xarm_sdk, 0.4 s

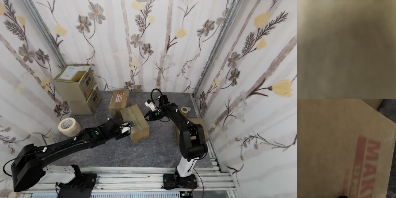R 343 -82 167, 4 81 -59, 47 -54 -70, 0. L 279 47 152, 62 -38 -69, -78 -41 -48, 58. Camera -111 -86 883, 67 -2 -75, 0 -100 3
right.set_servo_cartesian([343.1, -81.7, 166.6, -130.3, -23.9, 15.9])
right.set_gripper_position(0)
left.set_servo_cartesian([278.9, 46.9, 151.9, -145.1, -33.3, -83.2])
left.set_gripper_position(523)

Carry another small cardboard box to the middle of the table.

right.set_servo_cartesian([304.4, -29.3, 183.0, -121.6, -21.8, 23.4])
left.set_servo_cartesian([252.7, 55.2, 187.2, -140.3, -42.0, -76.5])
left.set_gripper_position(521)
